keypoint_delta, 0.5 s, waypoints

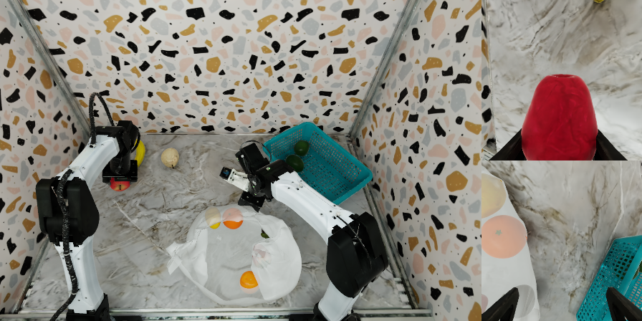R 52 738 480, -8 90 44, 40 -37 84, 89. L -399 779 539, -32 95 5, 93 30 23, 58. Camera 888, 1 77 63, 100 -1 0

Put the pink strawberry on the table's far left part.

R435533439525506492471490512 L428518563477495508499497512
